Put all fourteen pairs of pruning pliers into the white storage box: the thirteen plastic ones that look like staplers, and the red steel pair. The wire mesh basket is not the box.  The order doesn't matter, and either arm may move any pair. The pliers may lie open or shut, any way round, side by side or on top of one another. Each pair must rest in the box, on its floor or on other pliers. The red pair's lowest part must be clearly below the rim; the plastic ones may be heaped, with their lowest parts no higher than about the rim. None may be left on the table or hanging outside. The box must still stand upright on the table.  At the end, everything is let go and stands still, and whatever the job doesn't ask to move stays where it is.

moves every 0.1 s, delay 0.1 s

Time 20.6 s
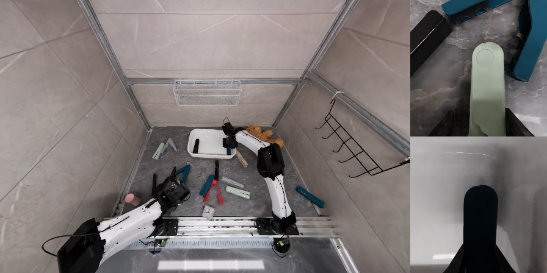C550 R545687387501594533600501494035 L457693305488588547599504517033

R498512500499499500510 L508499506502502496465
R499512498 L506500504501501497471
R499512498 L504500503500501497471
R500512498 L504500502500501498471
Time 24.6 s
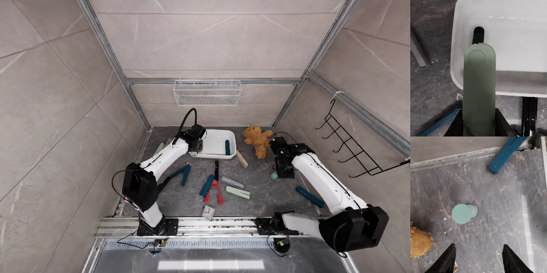C550 R609654316545589506483516403054 L486654365498588548600502500030

R541513470497521494500 L513505528500503499490
R540515475498520494500 L513507527
R540518480498519494500 L513508528
R539520483498518494500 L513508530501502499490
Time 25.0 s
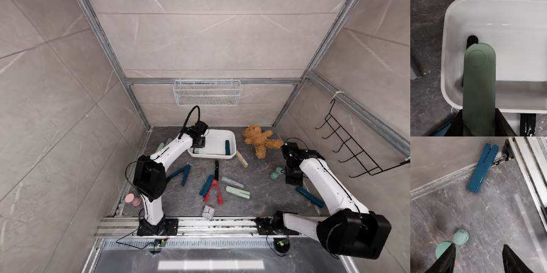C550 R623660308547588493458516411054 L490658374499588547600502498030

R538522487498518494500 L513509530501502499490
R538525490497517494500 L513511529501503499490
R535526494496515495500 L512511527501502498490
R531524495496513495500 L511509524502502498490
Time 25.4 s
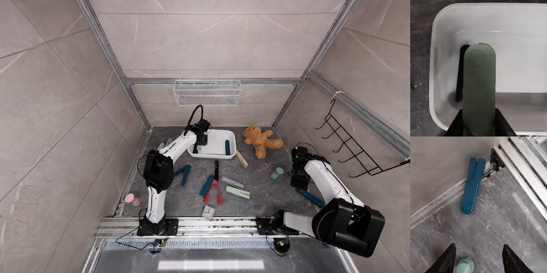C550 R633668305547587484441517421054 L493664382499589546600503496030

R526520497497511495500 L510506521502502498490
R517512496497507495500 L508501517503501498490
R514510496497506496500 L507499516503501498490
R513509495496505497500 L506500515503501498490
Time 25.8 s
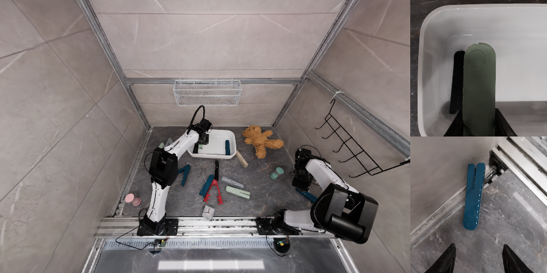C550 R638673306547586482436520426054 L495666385500589546600503495030

R513511493495506497500 L506500515502501498490
R511511492494505497500 L506501514
R509509492494505497500 L506500513
R509508491494504498500 L505501512
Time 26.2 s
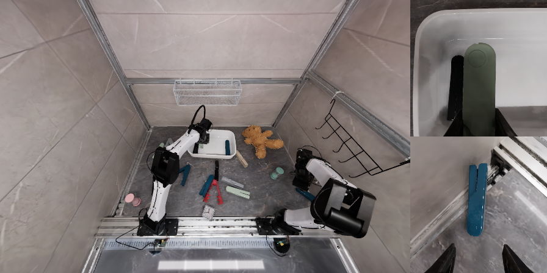C550 R641676307547586480433520429054 L496667388500588547600502494030

R509508491494505498500 L505501511
R509507491494504498500 L504502510
R506506492494503498500 L503500508
R504503492495502498500 L502499507
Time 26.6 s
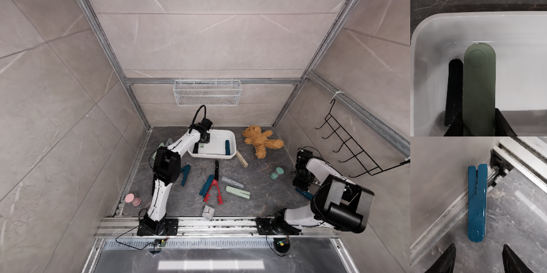C550 R643678307547586478431520431054 L497669389501588547600502494030

R503501491495502498500 L502497506
R502501490494502499500 L502497506
R502501490494501499500 L502498506
R502501490494501499500 L502498506
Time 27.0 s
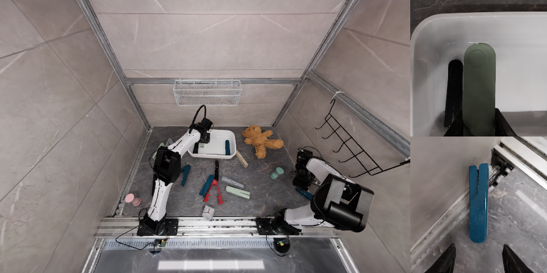C550 R643678307547586478431521431054 L497668389501588547600502494030

R501501491494501499500 L501499504
R500501492495501500500
R499500494496500500500
R499499496
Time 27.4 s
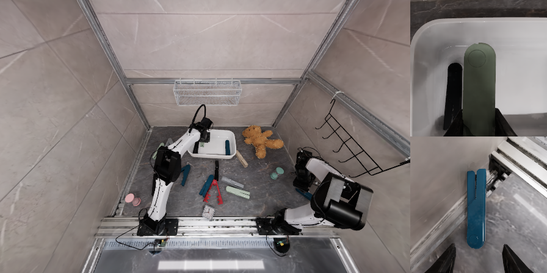C550 R644678305548584474430518431054 L497668391502588548600501494030

hold
hold
hold
hold
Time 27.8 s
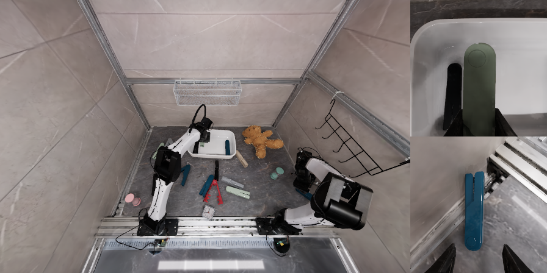C550 R644678304548584473430518431054 L497668391502588548600501494030

hold
R506509499501500500506 L498512495
R512517498501500500506 L497523491
R518526496 L497536490
R522530498 L498534493502499499490
R522530500503498499500 L503523503507499497490
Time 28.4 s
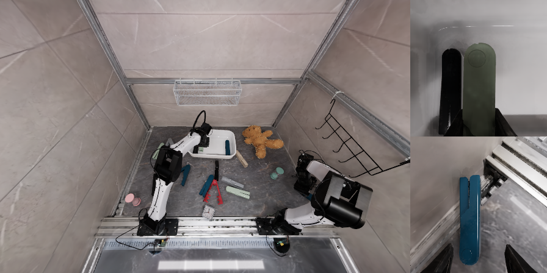C550 R647685300546584470428515432060 L495683385499591541600504494030

R521528503504497499500 L505520508508498496490
R518521506504497499500 L506514508508498496490
R515516508504497499500 L505512507507499497490
R508513506503497501460 L503509505505499498514
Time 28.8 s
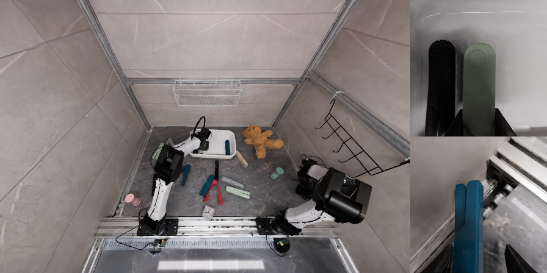C550 R654690300550582472429520433051 L495688387501589546600502494030

R501512504502497502460 L502506503503499499511
R494512500500497505460 L502504502502499499510
R489516499500498508476 L501505500
R488517501501498510485 L500505499
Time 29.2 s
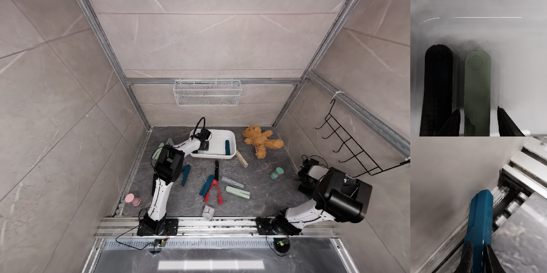C550 R657688300555578471431524432000 L496688388502588548600501494041

R485519501501497511500 L500505498
R486518501501498511500 L500506497
R486518501501498511500 L500505497
R479509504501498511500 L500496497
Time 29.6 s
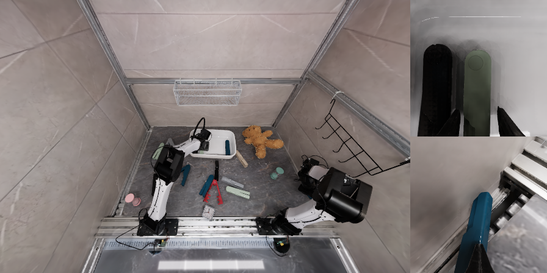C550 R657688300555578471431524432000 L496689388502588548600501495041

R472500506501498511500 L499488497
R464489506501498511500 L498479494
R460478507502499509500 L498471492
R465466506504496505500 L498462491
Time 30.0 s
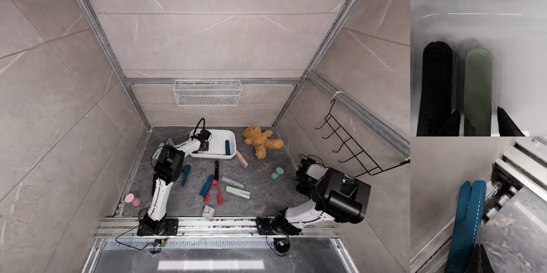C550 R647686300548583471432515429000 L495689386501589546600501495041

R471458505504493502500 L498453491
R473456501504490501500 L498445492503500500500
R472457499502487501500 L498442492504500499500
R472459496501486501500 L496443492504501499500
